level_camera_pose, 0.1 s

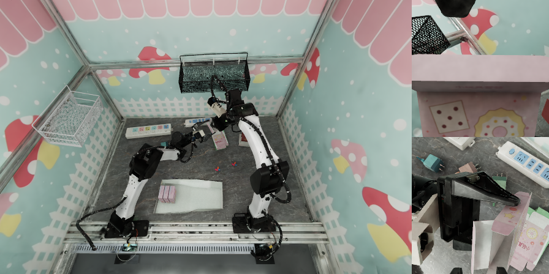R 27 631 556, -52 75 41, 69 8 72, 23. L 6 719 609, 88 -33 34, 47 63 -61, 65. Camera 922, -2 80 60, 100 2 0
R507658389448575541569508572023 L501680402588467534547563439065

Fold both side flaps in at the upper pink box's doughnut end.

R510662391456580541579514560024 L502682405585463538553561442060
